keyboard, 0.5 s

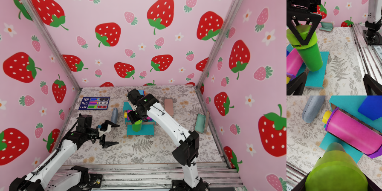R -51 675 398, -22 94 26, 85 6 52, 75. L -167 692 298, 95 29 9, 7 9 -99, 96. Camera 900, -2 76 65, 100 2 0

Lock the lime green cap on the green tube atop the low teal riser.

R> d1 x41 L> s1
